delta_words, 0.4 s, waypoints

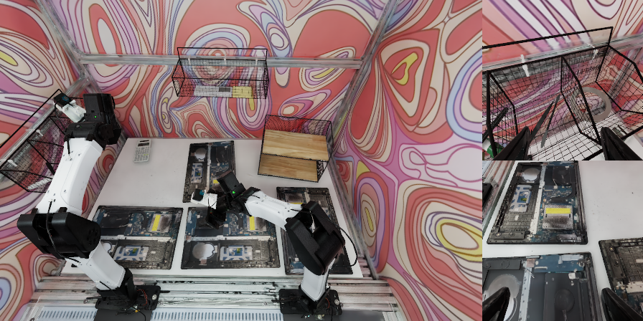R -139 734 352, -79 61 1, 2 2 100, 93. L -532 463 524, -85 32 41, 42 -4 91, 65. Camera 846, 0 77 64, 100 -1 0

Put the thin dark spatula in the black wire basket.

R right 1 tipright 1 open 1 L right 22 down 4 near 14 tipaway 1 ccw 2 open 29
